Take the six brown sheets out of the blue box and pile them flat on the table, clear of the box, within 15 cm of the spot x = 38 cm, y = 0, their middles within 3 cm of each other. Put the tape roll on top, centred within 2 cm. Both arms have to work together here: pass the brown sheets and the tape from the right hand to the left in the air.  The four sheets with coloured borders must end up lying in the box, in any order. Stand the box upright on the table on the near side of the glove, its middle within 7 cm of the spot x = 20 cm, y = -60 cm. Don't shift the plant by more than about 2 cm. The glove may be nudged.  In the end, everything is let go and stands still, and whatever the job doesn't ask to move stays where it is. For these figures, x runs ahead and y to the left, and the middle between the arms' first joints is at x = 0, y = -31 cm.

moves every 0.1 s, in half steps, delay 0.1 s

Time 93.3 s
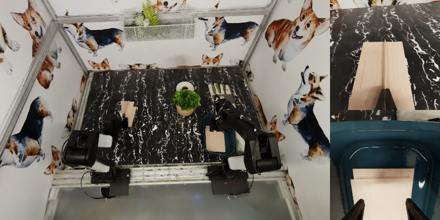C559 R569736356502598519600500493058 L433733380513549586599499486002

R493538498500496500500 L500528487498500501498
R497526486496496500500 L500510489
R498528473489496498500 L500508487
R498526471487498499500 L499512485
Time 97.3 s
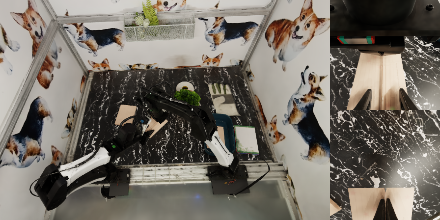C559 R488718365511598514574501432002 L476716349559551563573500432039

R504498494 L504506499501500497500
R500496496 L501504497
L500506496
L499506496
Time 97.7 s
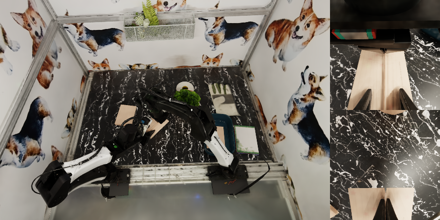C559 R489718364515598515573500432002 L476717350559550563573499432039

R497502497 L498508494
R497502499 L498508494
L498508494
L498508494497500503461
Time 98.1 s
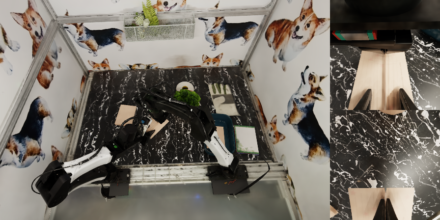C559 R489718364515598515573499432002 L477717350559549563573499432039

L498508494497500503461
L497506497497500503481
L497506497
L497506497
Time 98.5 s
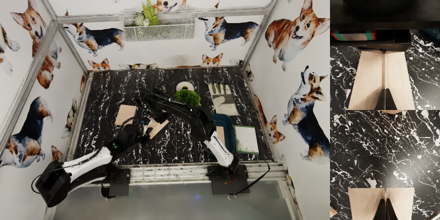C559 R489718364515598514573498432002 L477717349559550563573499432002

L497504499
L497504499
L499504498
L499504498
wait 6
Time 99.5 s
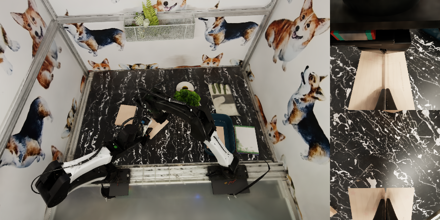C559 R489718364515598514573498432002 L476717349559550563573499432002

R499498503503500501540
R501498502503500501540
R509490496499500496527 L503494501
R519480489497500493500 L510476509510500492499
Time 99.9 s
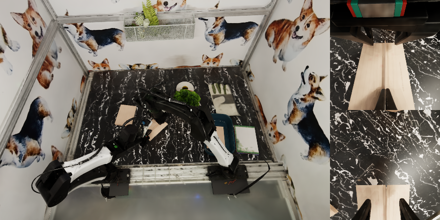C559 R488718364514598514573499432041 L475721348556556561573499432002

R512466493499500496500 L507472512511500489498
R506460498499498498500 L506472515511500489498
R512468493504488505516 L477474536513490489498
R528486483507478506516 L451476557515480488498
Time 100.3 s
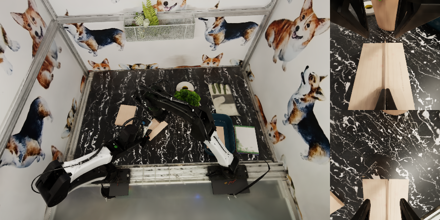C559 R487712365511598516573503432046 L475720348557555561574499433002

R586504455504464500509 L402482592517462489498
R619490442507454506500 L375484611520452490498
R653486441507444508500 L353494621517442494498
R663490450505438509500 L347498621515440494498
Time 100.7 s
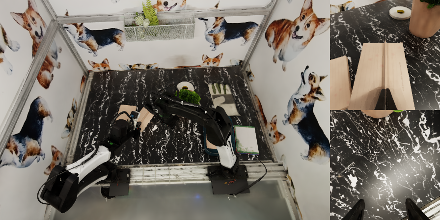C559 R504714354512598515583499444058 L457720363539551577589499455002

R672508474504434505500 L368506598509450496499
R674524490503430501500 L390500584510460498498
R675532518506430498500 L440474563516478498498
R676536537507428497500 L471466547516490498498
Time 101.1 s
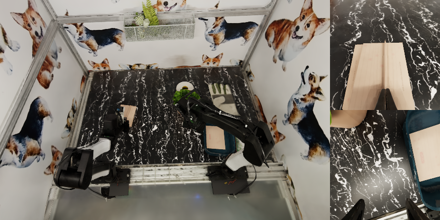C559 R536713348505598518594502465058 L435730374514557581599499483002

R657536548507438497500 L490466531515496499499
R637536553505446496500 L494470524513498500498
R588530535500458496500 L495474521513498500498
R552524519497468497500 L494476519512500498498
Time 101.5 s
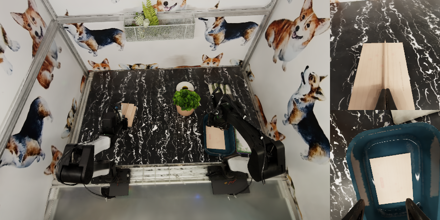C559 R565718355504598520598501479058 L434728377513556582599499486002

R517520504495474498500 L494476519510500498498
R504518499496482500500 L496476518510500498498
R499514498498488501500 L499478515508500499498
R499512496498494501500 L502484512508502499498
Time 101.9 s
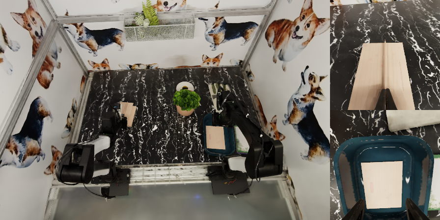C559 R569719356503598519599499489058 L433727378512554584599499487002

R500512496 L500492506
R500514496
R501510497
R500506500
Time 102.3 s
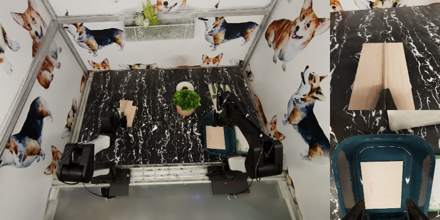C559 R569720356503598518600499491058 L433725380512551585599499486002

hold
hold
hold
hold
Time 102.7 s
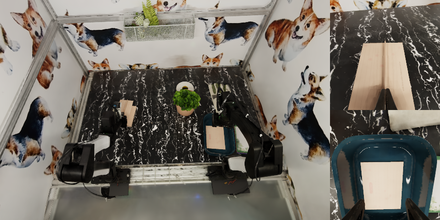C559 R569720356502598519600499492058 L433725380513551585599499486002

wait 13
R497510516507500502500 L500496506506498500498
R494522534514500503500 L501488515515498499498
R491556540516500503500 L501508515515498499498
R488582543516500503500 L503526514515500499498
R492592529511500500500 L501548504506500500498
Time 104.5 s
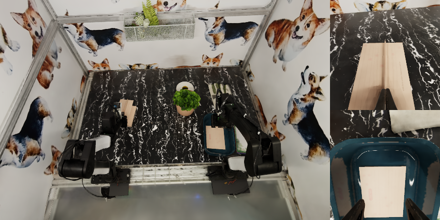C559 R569727357502598520600500492058 L433727380513549586599499486002

R494586524509500501500 L502554499502500499498
R495558515507500502500 L500530500502500499498
R496538506503500501500 L501514502503500501498
R497526493497500499500 L500496504
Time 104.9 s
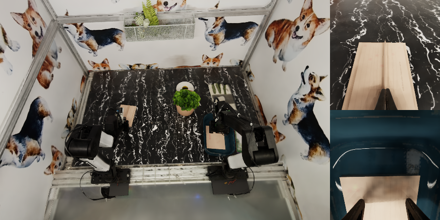C559 R570742356502599517600499491058 L433738379513553584599499486002

R497526480491500499500
R499524479491500499500
R499524479491500499500
R499524479491500499496
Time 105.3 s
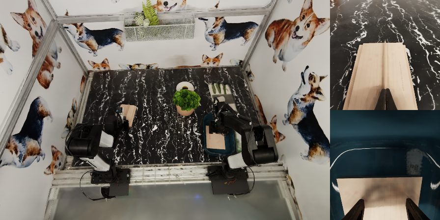C559 R569743356502599517600499491058 L433738379513552585599499486002

R499526479491500499500
R500524478491500499489 L502500499502500499538
R502524478490500497491 L502500499502500499538
R504524477490500495480 L502500499500500500526
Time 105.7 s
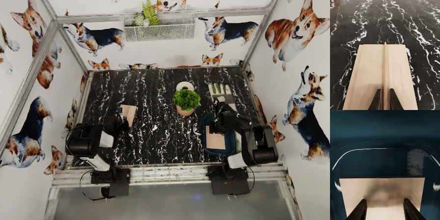C559 R569743356501599517600501491049 L433738379513552585599499486025

R504524475490500495484
R505524473488500496461 L500504494494498500500
R505524473488500496469 L498510488487498500500
R503510480492500495488 L497500486487498500500
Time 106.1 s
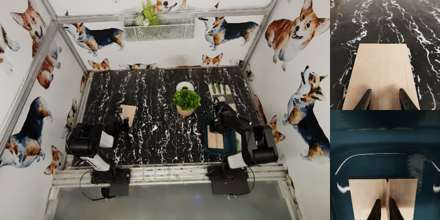C559 R569743358501598519600501491008 L433739379512552584599499486039

R500496489495500498500 L500484487487500500500
R503482473488498496500 L499466492491500499500
R506466459482498496500 L499456496493500498500
R507420457482498496499 L501454497493500498500
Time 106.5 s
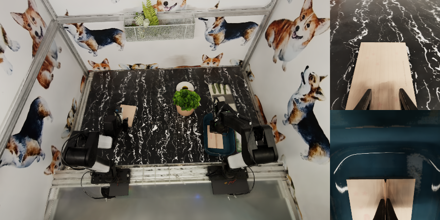C559 R569742356502599517600500491002 L432735377512554583599499486039

R507376472488500496499 L503458497491500499500
R498358488499508496499 L500458496491500499500
R493366488502514495499 L500454496491500499500
R458414462502534495499 L500452496491500499500
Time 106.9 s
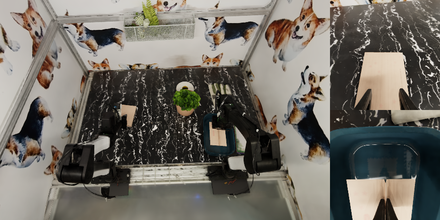C559 R569725356502599516599499490002 L432726378512554583599499486039

R423450443504548494499 L502450495491500499500
R372476439505556496499 L514452486493506498500
R348482448509564496499 L526454478493512498500
R331484478509568496499 L552460457493522498500
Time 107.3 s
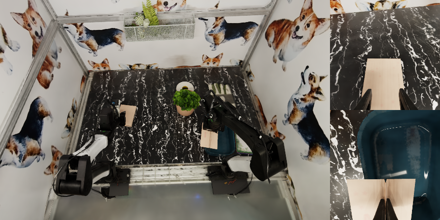C559 R552718347506599515598498479002 L432718378512554583599499486039

R325488499509570496499 L576464442496532500500
R329488528509568495499 L599474427497540499500
R334490541508564493499 L604484418498542501500
R345488560508560493499 L608500412496544501500
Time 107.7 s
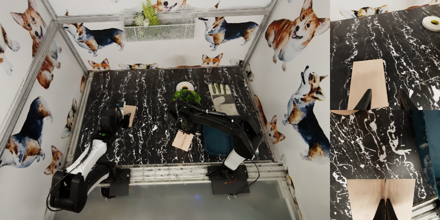C559 R520718348511599513590496456002 L445710370526551582595500470039

R357490569505554492499 L607512409492542501500
R386490566506542493499 L602510413494540500500
R412492556507530495499 L600504418497538499500
R459492528504516494499 L585496436500532496500
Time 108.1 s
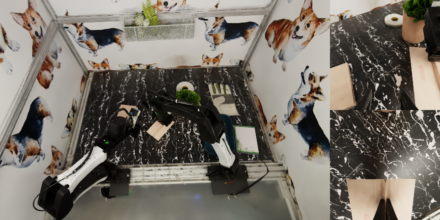C559 R493719361511599513577500436002 L464709356548550571583500444039

R485490510504508494499 L572494454504526494500
R505492496503504490499 L545504483505514492500
R507492495503502490499 L529516502505504492500
R505496496504500492499 L514538508500500496500
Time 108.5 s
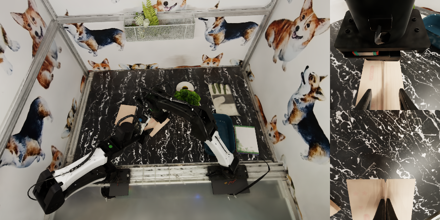C559 R488718365511599513573501432002 L475709348560548564573500432039

R507500495504500492499 L508544505496498500500
R507500495504500492499 L505524502
R507500495504498492499 L504506500499498498500
R504498492502498495499 L500504496
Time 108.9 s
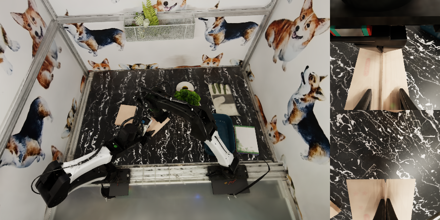C559 R488718365512598514573501431002 L476717349559551563573500432039

R502500493 L499504496
L499504496
R505500502 L499504496
R503500503 L499504496
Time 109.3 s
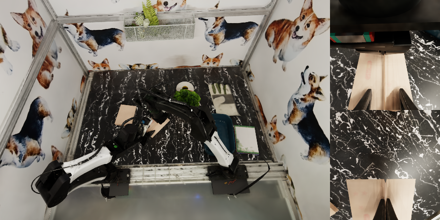C559 R488718364513598515574500432002 L476717349559551563573501432039

L499504496
L499504496497500499461
L499504496497500499461
L499504498497500499481
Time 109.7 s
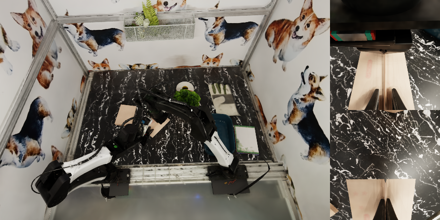C559 R488718364514598515574500432002 L476717349559551563573500432010

L499502498
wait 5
R500500500498500501540
R500502500498500501540
R507492495497500497527
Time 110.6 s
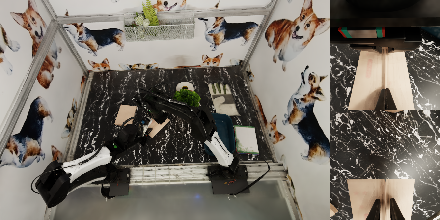C559 R488718364514598515574500432028 L476718349558552563574499432002

R513482489495500493500 L503494501
R512466491496498495500 L500494504
R507454497500498500500 L496494506
R514438514506480500521 L469496526506490498499
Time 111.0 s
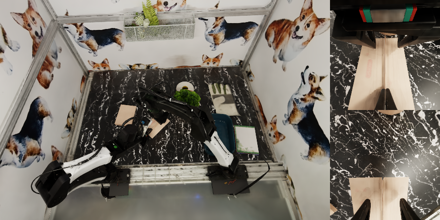C559 R489715363515598514574498432042 L476718349559552562573498432002

R521426526510464498521 L440496546507478497499
R537396554518440502511 L395498580512460498499
R552364581524424506500 L367494601516448496499
R571350614528414511500 L344496614516440498499
